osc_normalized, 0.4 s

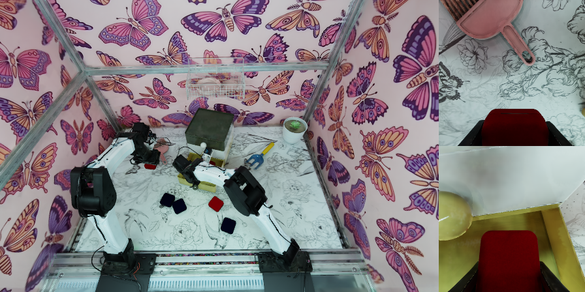R 408 3 59, 66 -30 -69, -44 -90 -3, 55. L 423 275 106, 25 -1 -97, -15 -99 -2, 55. Camera -126 -66 895, 63 1 -78, -1 -100 -2

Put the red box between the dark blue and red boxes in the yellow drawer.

[0.011, -0.021, -0.076, -0.020, 0.013, 0.006, -0.10, 0.002, 0.001, -0.002, 0.002, -0.002, -0.005, -0.10]
